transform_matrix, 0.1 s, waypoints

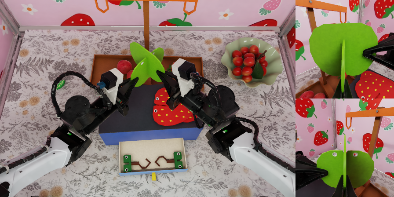R 356 -36 285, 69 72 1, 72 -69 1, 3. L 352 41 253, 72 -70 1, -70 -72 0, 3. Camera 5 -6 867, 43 1 -90, 0 -100 -1
right matrix: -0.010 0.725 0.689 0.356 -0.002 -0.689 0.725 -0.036 1.000 0.006 0.008 0.285; gripper: 0.003
left matrix: -0.009 -0.698 0.717 0.352 0.011 -0.717 -0.697 0.041 1.000 0.002 0.014 0.253; gripper: 0.003

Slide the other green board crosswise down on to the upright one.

right matrix: 0.005 0.723 0.691 0.357 -0.001 -0.691 0.723 -0.037 1.000 -0.004 -0.003 0.272; gripper: 0.000
left matrix: -0.013 -0.699 0.715 0.352 0.014 -0.715 -0.699 0.042 1.000 0.001 0.019 0.254; gripper: 0.000
